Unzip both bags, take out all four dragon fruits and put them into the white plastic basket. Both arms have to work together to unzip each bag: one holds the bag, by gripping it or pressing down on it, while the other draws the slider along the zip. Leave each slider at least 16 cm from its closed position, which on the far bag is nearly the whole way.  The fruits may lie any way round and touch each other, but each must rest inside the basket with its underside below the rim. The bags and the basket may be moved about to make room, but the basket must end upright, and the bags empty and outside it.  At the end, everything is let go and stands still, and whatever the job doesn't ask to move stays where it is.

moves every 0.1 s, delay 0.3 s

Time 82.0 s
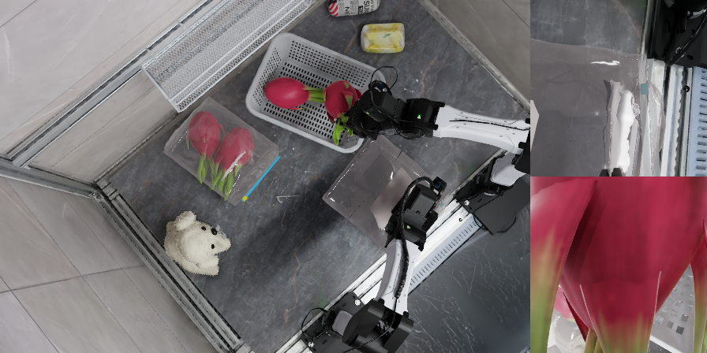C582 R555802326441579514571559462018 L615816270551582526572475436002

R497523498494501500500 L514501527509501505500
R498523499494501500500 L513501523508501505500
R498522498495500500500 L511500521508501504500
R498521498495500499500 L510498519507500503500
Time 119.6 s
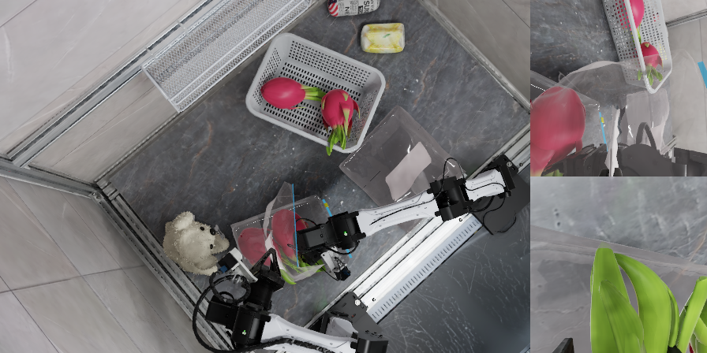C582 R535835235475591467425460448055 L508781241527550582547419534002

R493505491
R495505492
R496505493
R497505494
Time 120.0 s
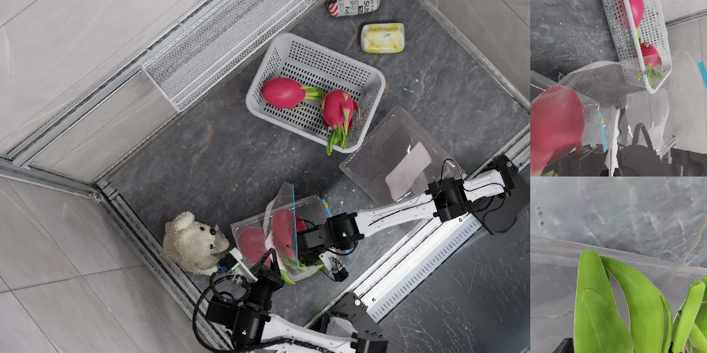C582 R534835234473590466425459448055 L508781241527550582548419534002

R497505494
R498505495
R500505497
R501505499
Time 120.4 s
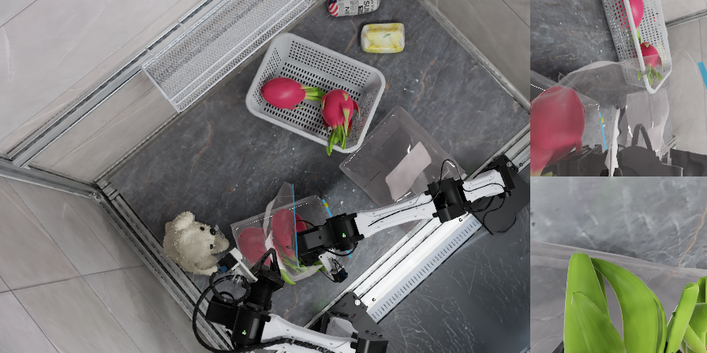C582 R533835234472590466426458448055 L508781241527550582548419534002

R502506500
R502505500
R502505500
R502505500
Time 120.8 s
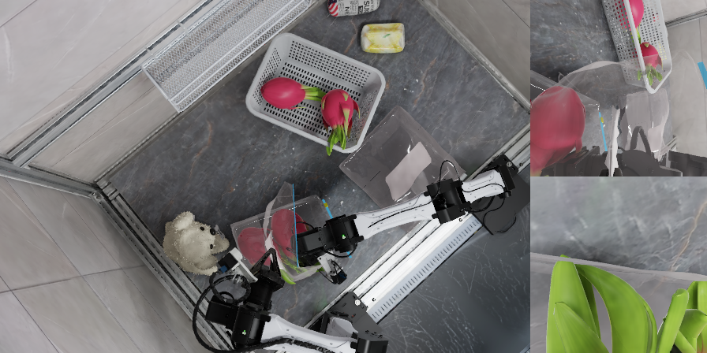C582 R532835233471589466426456448055 L508781241527550582548419534002

R502505500
R502505500
R502505500
R503504500
R503504500
R503504500501500498460
R503505501501500498460
R502501501501500499463
R502497503500501499481
R502496503500501499484
R502497503500501499485
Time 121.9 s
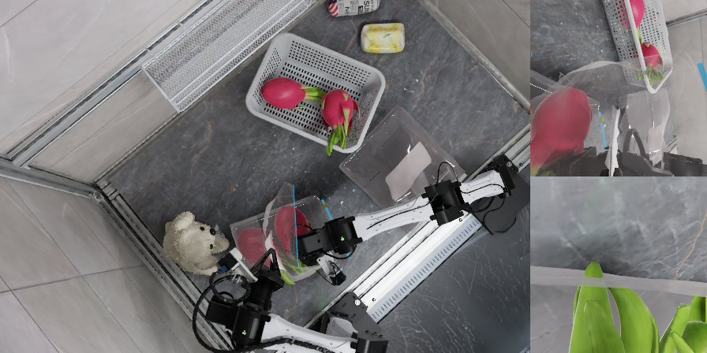C582 R532837232471590466427457447018 L508781241527550582548419534002

R502496503500501499485
R502497504
R502497503
R502497503
R502497503
R502497503
R502497503
R502497502
R502497501
R502497500
R501497500
R500497500
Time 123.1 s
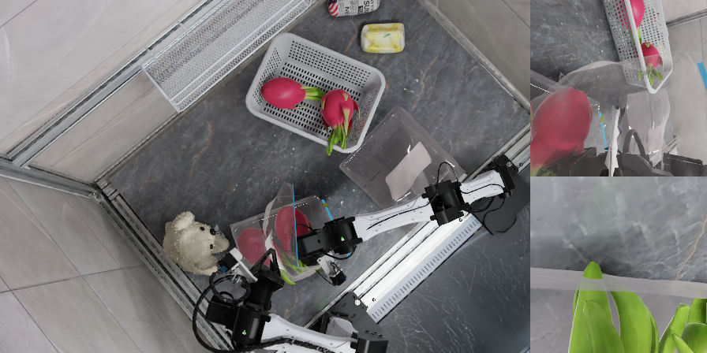C582 R532837232472590466427457447016 L508781241527550582548419534002

R500498500
R499498500
R499498500
R499498500
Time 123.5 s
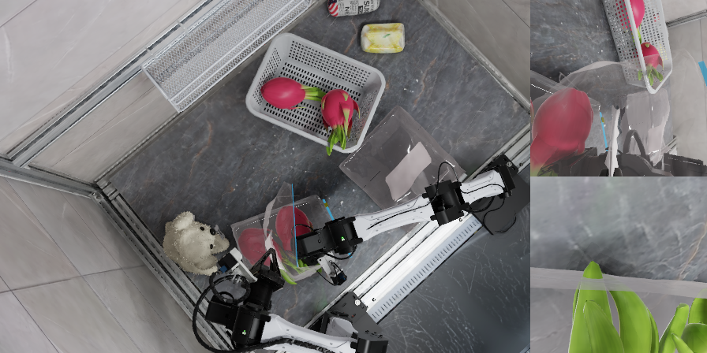C582 R533837232472590466426458448016 L508781241527550582547419534002

R499498499
R498498499
R498498499
R498498499
R499492501499500501504
R501487503
R505475510499504503500
R508463515499506505500
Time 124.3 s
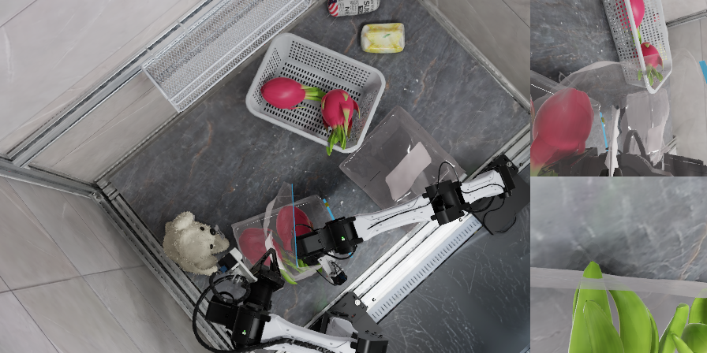C582 R533837232473590467426458448016 L508781241527550582547419534002

R507447526498511509500
R499432532497515515500
R490421540496517520500
R479432527496512521500
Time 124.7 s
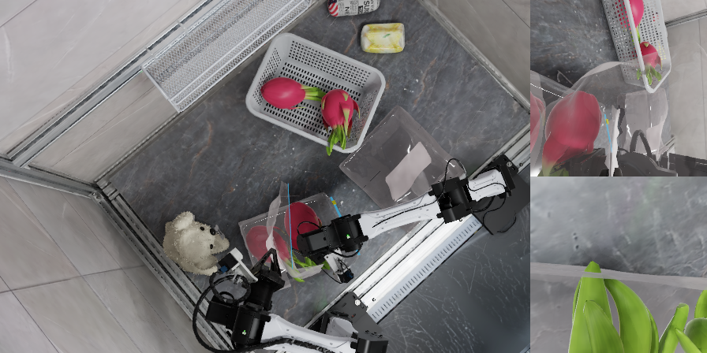C582 R540836235478592469421464450016 L509781241527550582546418534002

R476433529496512521500
R477440534496512519500
R481440545496514517500
R478432552494514519500
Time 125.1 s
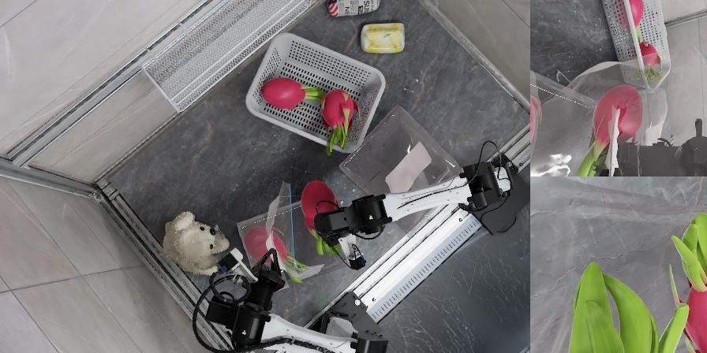C582 R545820247469590471416459464016 L509781241528550582546418534002

R477442538496510518500
R480445537495508517500
R481453533495507516500
R481453535494506516500
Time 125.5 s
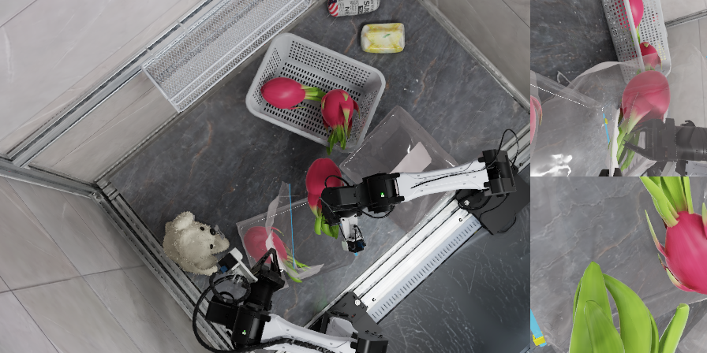C582 R543809262458587474415453478016 L508781241527550582547418534002

R480451536494507516500
R481455527496504516500
R481457520496503516500
R480456517496502517500
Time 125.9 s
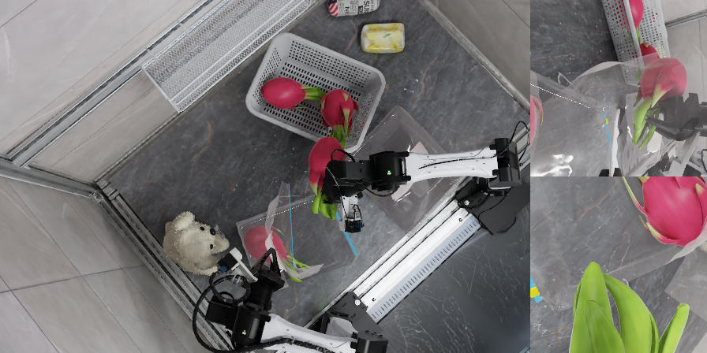C582 R542802274452584475415449490016 L508781241527550582547418534002

R480455516497501517500
R479454515498501518500
R479454515499501518500
R478454511499501518500
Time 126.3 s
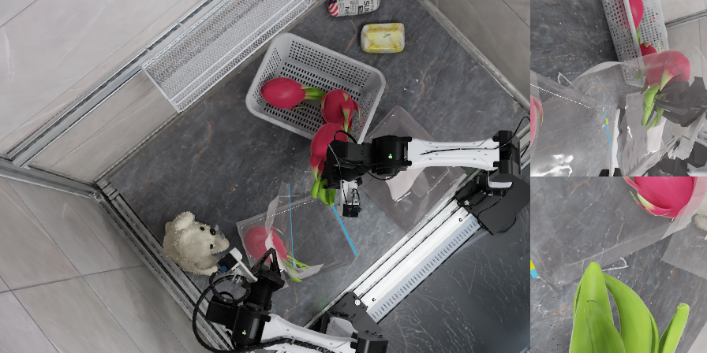C582 R541801282450583474415448498016 L508781241527550582547418534002

R478453510500500518500
R478453510500500518500
R478454510500500518500
R479457511500500517500
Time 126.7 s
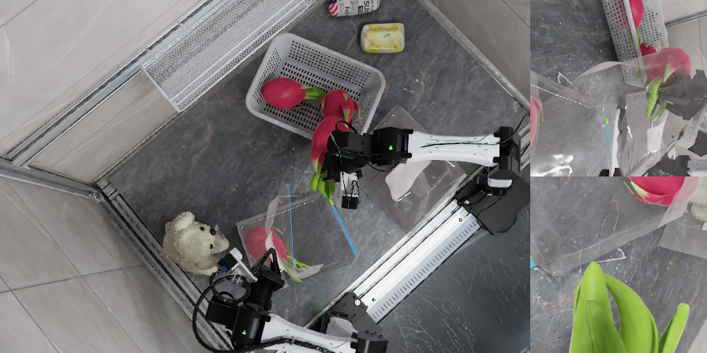C582 R541800286449582473415448502016 L508781241527550582547418534002

R480458508501500517500
R480459505502499517500
R481460503502499517500
R481460502503498517500
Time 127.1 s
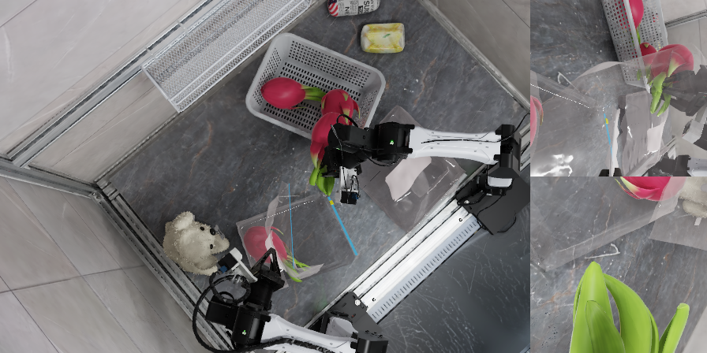C582 R540798289447580472416446506016 L508781241527550582547418534002

R481461502503498517500
R481461502503498516500
R482463502503498515500
R485470502502499513500
R490483501502499509500
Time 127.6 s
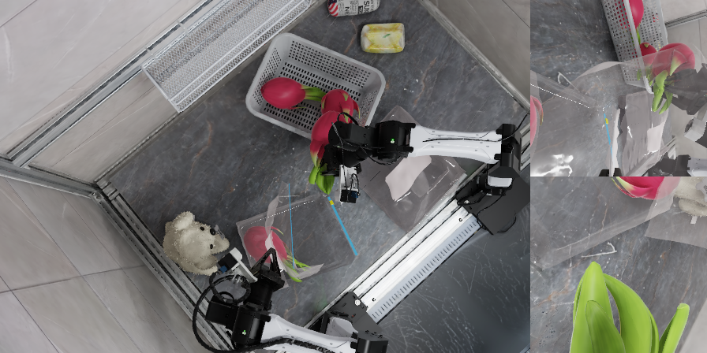C582 R540797289446579472417445506016 L508781241527550582547418534002

R494496501501499504500
R497504501
R499507501
R500508501
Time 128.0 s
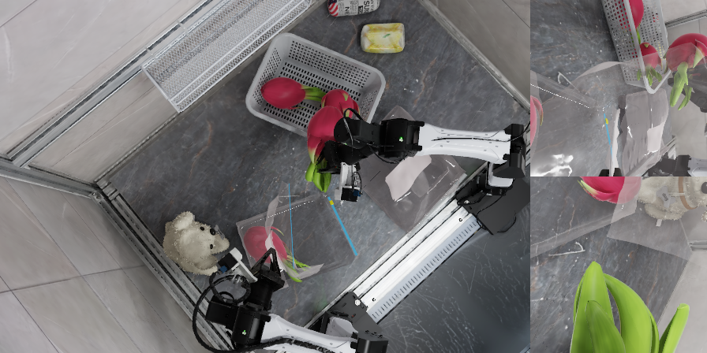C582 R536787289436572473425434504016 L508781241527550582547419534002

R500508501
R500508501
R500508501
R500507500
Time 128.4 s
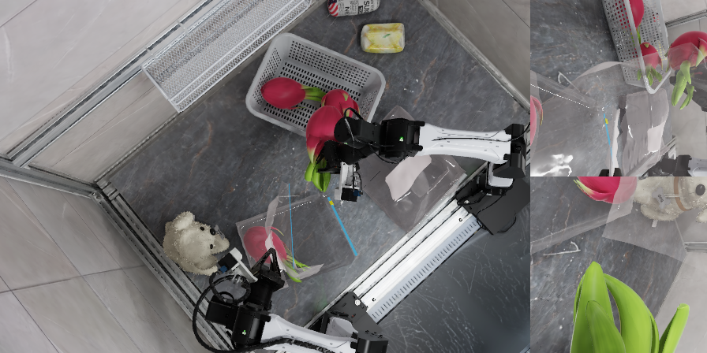C582 R535786290435571473426433503016 L508781241527550582547419534002

R500507500
R500507500
R500507500
R500505500
R501503500
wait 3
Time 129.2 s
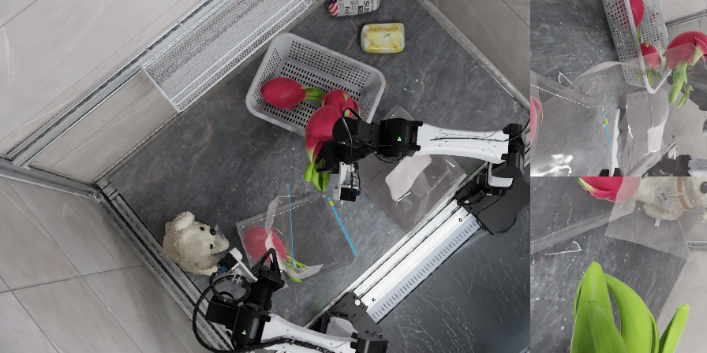C582 R535788290436571473425434504016 L508781241527550582547419534002

R497502510496503500500
R493502521493507501500
R488504533489510501500
R484504539486513502500
R483501533486511503500
R481494532485511505500
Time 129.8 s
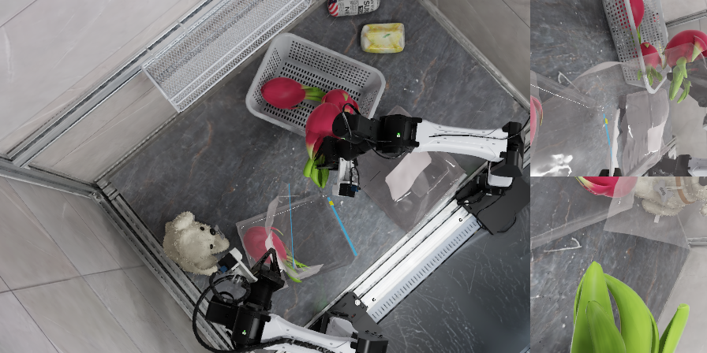C582 R534788294435571472425434508016 L508781241527550582547419534002

R478488532485511507500
R479485529486510507500
R479487533486511507500
R479489534485512506500
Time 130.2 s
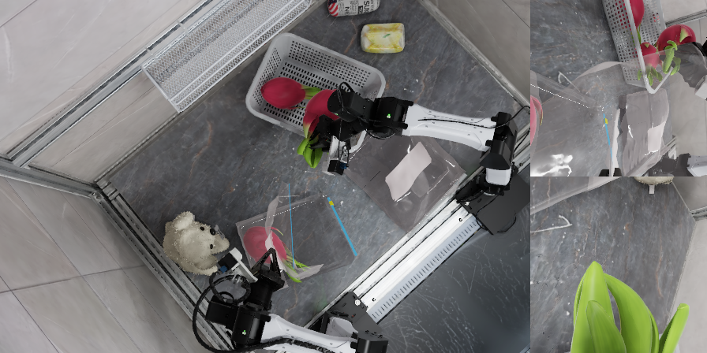C582 R531793307432568472427438527016 L508781241527550582547419534002

R480490531486511506500
R481492534485511506500
R482493536484512506500
R483492532486511506500
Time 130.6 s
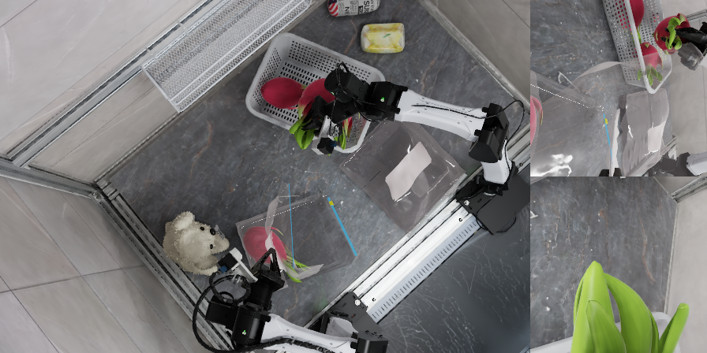C582 R526794319426562473433440544016 L508781241527550582547419534002

R484495534485511506500
R484496534484512506500
R485495529486510506500
R487498532485511506500
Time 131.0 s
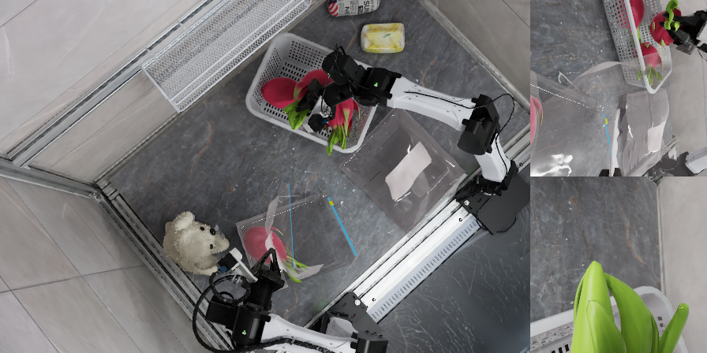C582 R523796331422557474441446560016 L508781241527550582547419534002

R487499534484512507500
R488496528487510507500
R489496530486511507500
R489494529486511507500
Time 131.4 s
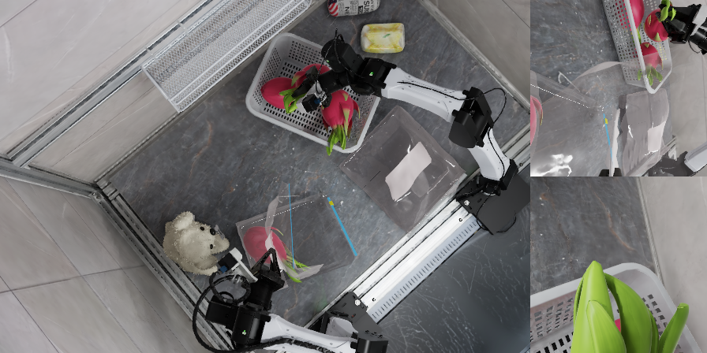C582 R520800342418551476450455574016 L508781241527550582547419534002

R489492526487510507500
R490496522489509507500
R491499516492507506500
R491500512494505505500
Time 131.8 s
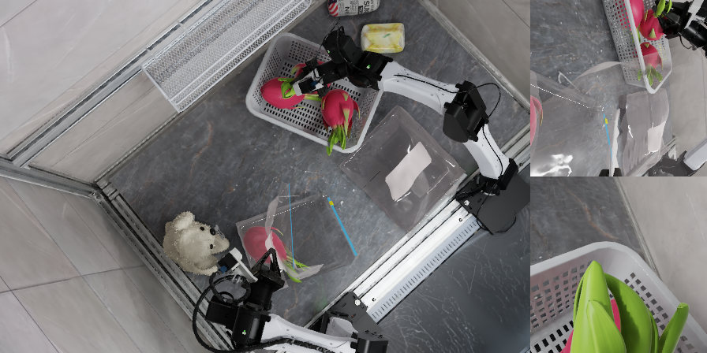C582 R519804351414546479461465585016 L508781241527550582547419534002

R493502508495504504500
R494504507495503503500
R495504506496503503500
R495505506496502503500
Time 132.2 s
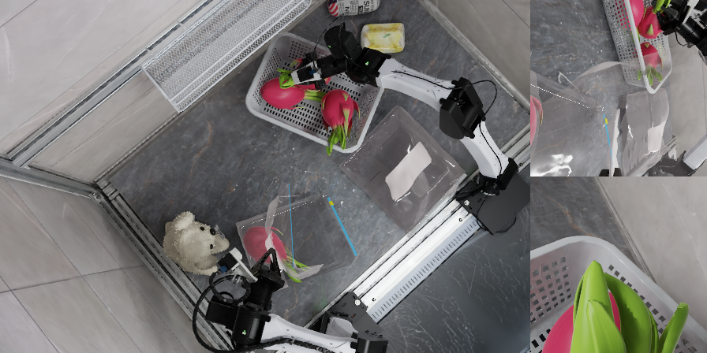C582 R518806357411542483469471590016 L508781241527550582547419534002

R496505505496502502500
R496507506496502502500
R497506505497502501500
R497503505
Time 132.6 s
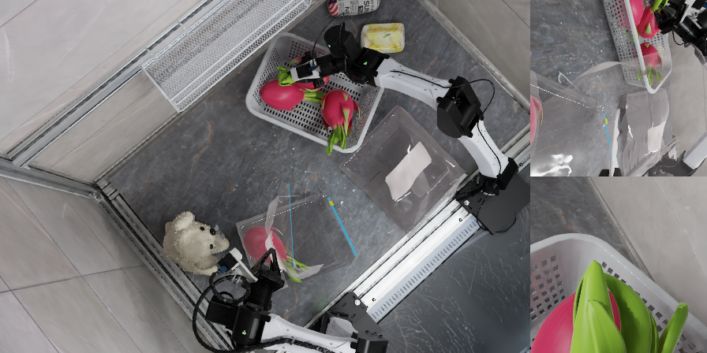C582 R517807359410540483471474592016 L508781241527550582547419534002

R498501504
R498500504
R498500504
R498500504
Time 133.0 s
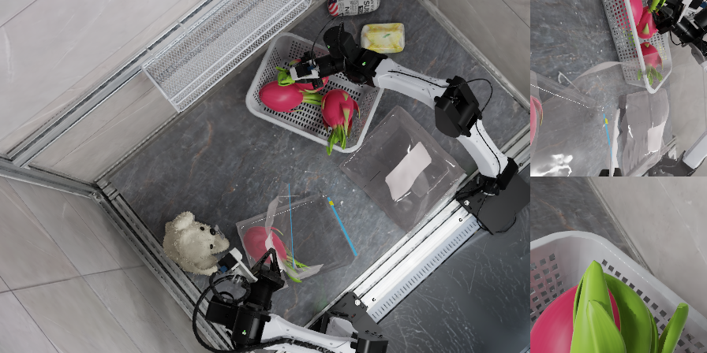C582 R517809359410540483472476593016 L508781241527550582547419534002

R498500504
R498501503
R499501503
R499501502
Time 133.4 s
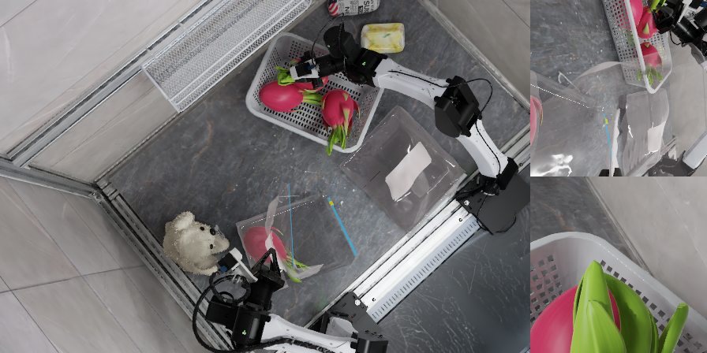C582 R517809359409539483472477593016 L508781241527550582547419534002

R500501502
hold
hold
hold
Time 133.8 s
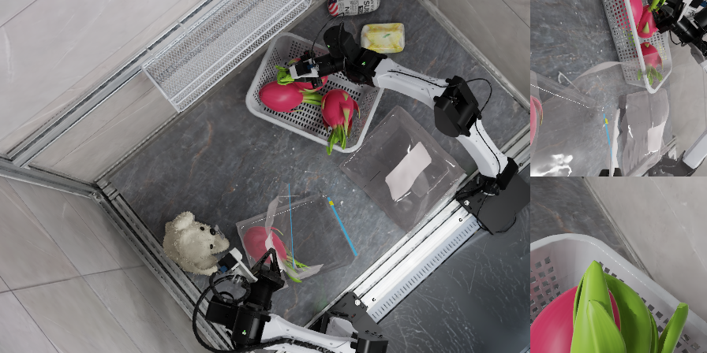C582 R516809360409538483473477593016 L508781241527550582547419534002

hold
R501501501501501500531
R501500501501500500531
R504497500500500500518
R506494497
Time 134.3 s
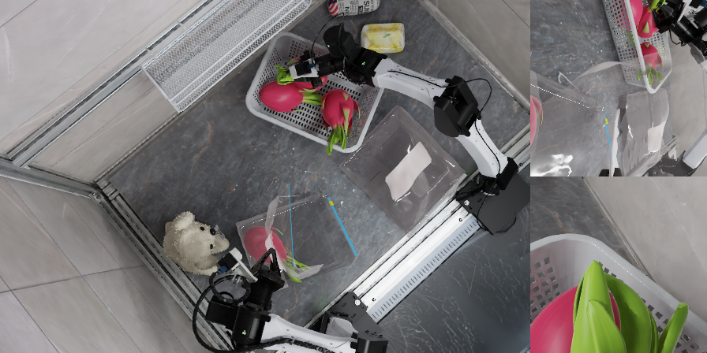C582 R516809360409538483473477593022 L508781241527550582547419534002

R511487492497501499500
R516479488495501498500
R521468477490504495500
R523453469486506495500
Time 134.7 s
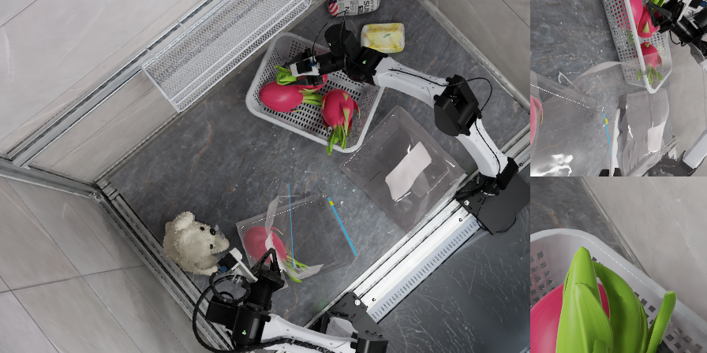C582 R517810362409538485474476594046 L508781241527550582547419534002

R521452458483508494500
R517455452482508494500
R510465451484506495500
R508477448483506494500
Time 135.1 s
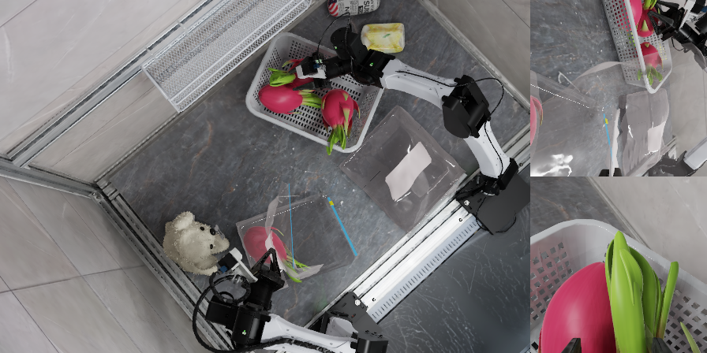C582 R524808358411543485478487597046 L508781241527550582547419534002

R510484450483507493500
R512485449483507493500
R508480462488505496500
R507477462489505497500
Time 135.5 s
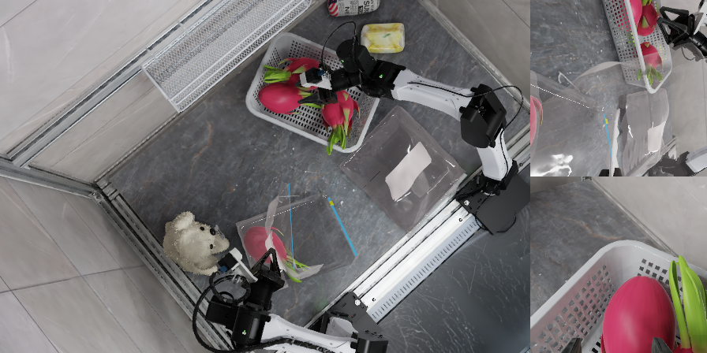C582 R526802345413547484483503599046 L508781241527550582547419534002

R508480460488506497500
R511484451486506495500
R507482458489504497500
R505481459490505498500
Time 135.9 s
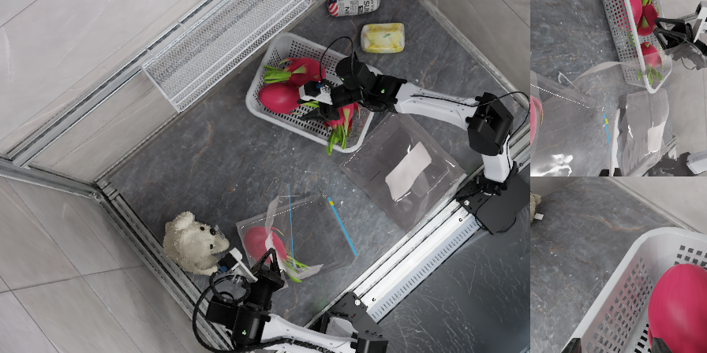C582 R528803334416551482489516598046 L508781241527550582547419534002

R507483460489506497500
R510487454487506496500
R507483461490504498500
R506483461489505499500
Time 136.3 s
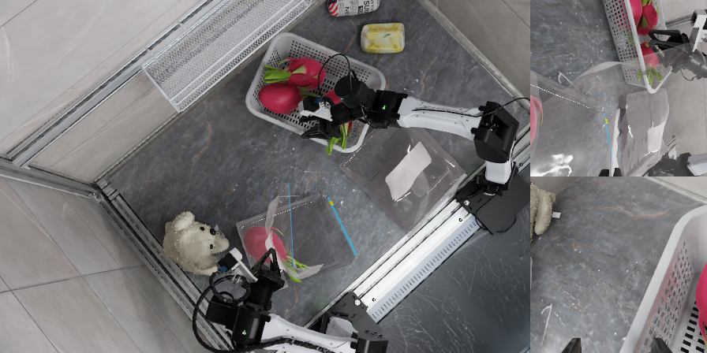C582 R529804321419554480494527596046 L508781241527550582547419534002

R506484461489506498500
R507487455487506497500
R505483462490504499500
R505484462489505499500
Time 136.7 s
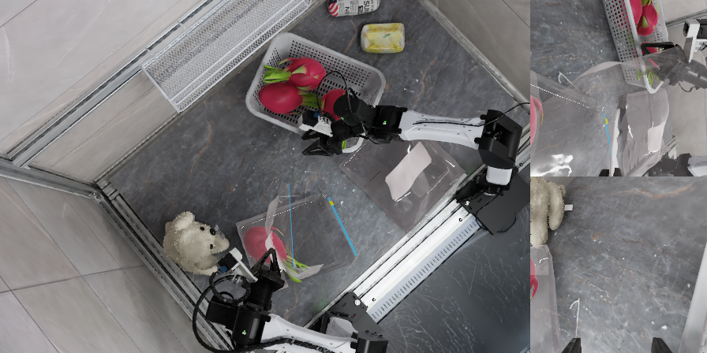C582 R530807310421558477501538593046 L508781241527550582547419534002

R505485462489506499500
R506487455487506498500
R505485463490504499500
R504485463489505499500
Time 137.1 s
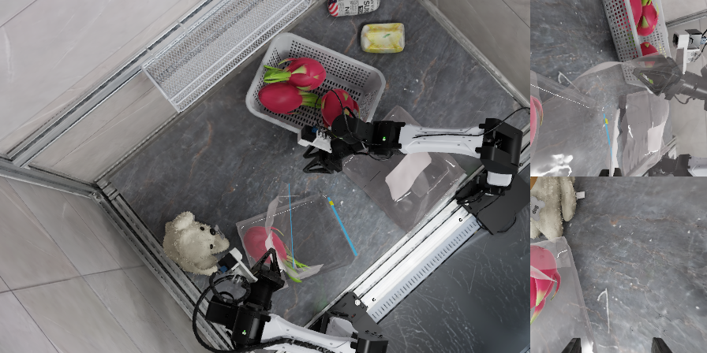C582 R531809299424560474505546589046 L508781241527550582547419534002

R503486463488506499500
R504490457486506497500
R504489463489504499500
R503491462489504498500
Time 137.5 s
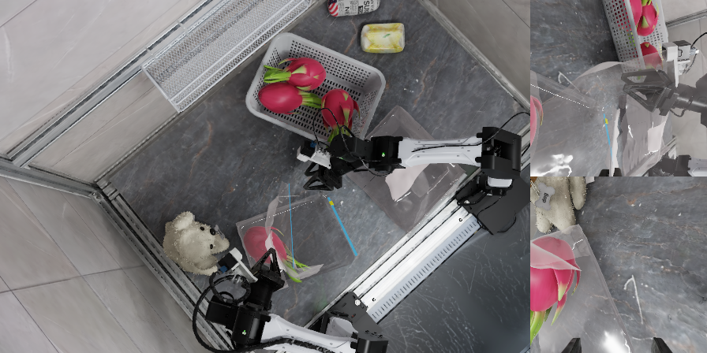C582 R531812287427562471513555582046 L508781241527550582547419534002

R503496462488505497500
R502501457486506495500
R502501464489504496500
R502507464488504495500
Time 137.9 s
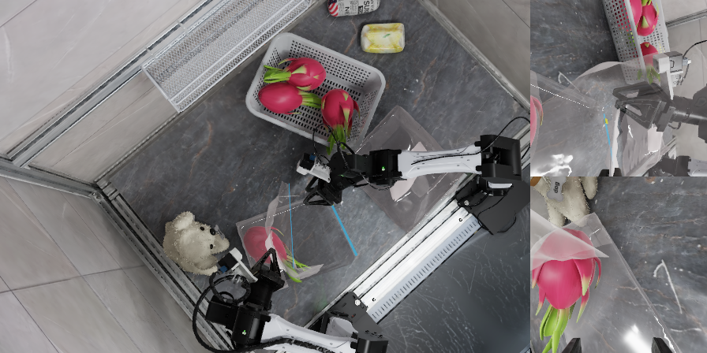C582 R532812276428561467519563576046 L508781241527550582547419534002

R500509464488505494500
R499509458486505494500
R499504464489504496500
R496501463489504496500
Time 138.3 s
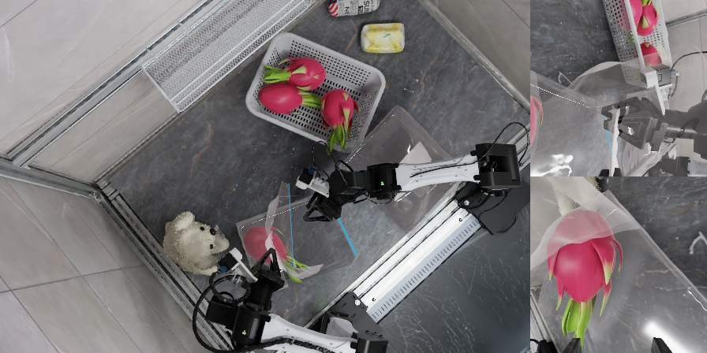C582 R532815265431562462525569568046 L508781241527550582547419534002

R492497463488505497500
R491498460487505497500
R495499464489504498500
R495499469491503498500
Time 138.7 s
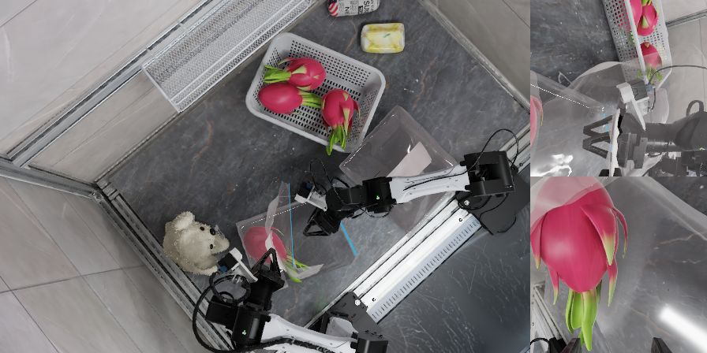C582 R532821254435563458533573559046 L508781241527550582547419534002

R492497475493503499500
R489495477493503500500
R492495478494502501500
R495495480495502501500
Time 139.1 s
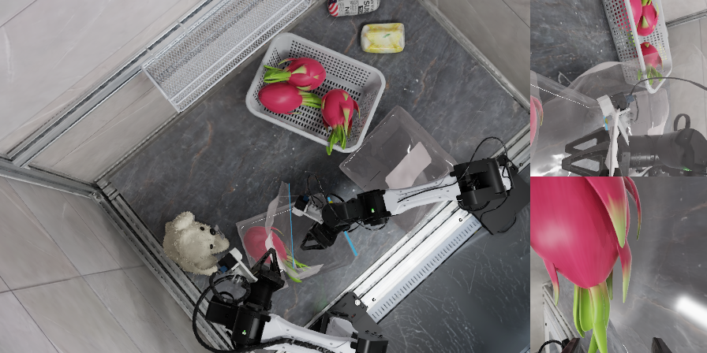C582 R531825244437563454539576552046 L508781241527550582547419534002

R496494482496501501500
R495492484496501501500
R494492485497501502500
R495493485497501501500
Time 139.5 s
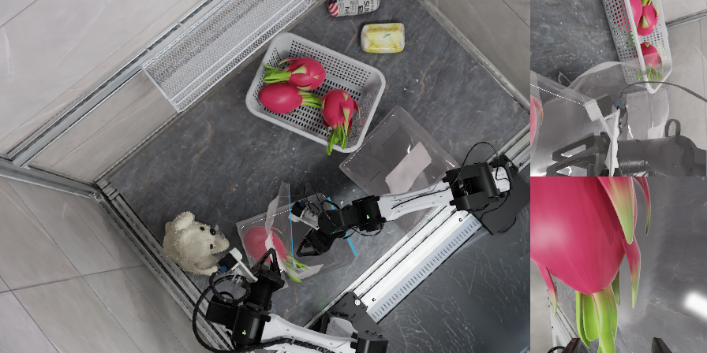C582 R529827240437562453541578547046 L508781241527550582547419534002

R496494484497501501500
R498493486
R499492489
R499490491
